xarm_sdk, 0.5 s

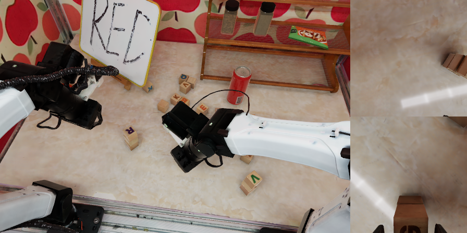R 183 2 72, 24 24 -94, 72 -69 0, 45. L 223 265 158, 34 -6 -94, -24 -97 -2, 46. Camera -118 -8 695, 57 7 -82, 12 -99 0
right.set_servo_cartesian([183.5, 2.0, 72.1, 179.8, -19.7, 46.3])
right.set_gripper_position(404)
left.set_servo_cartesian([222.8, 264.8, 157.9, -178.5, -19.9, -14.6])
left.set_gripper_position(411)

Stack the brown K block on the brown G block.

right.set_servo_cartesian([241.5, 12.3, 117.4, 179.6, -19.3, 53.5])
right.set_gripper_position(406)
left.set_servo_cartesian([218.9, 263.9, 147.4, -179.5, -19.7, -15.0])
left.set_gripper_position(410)
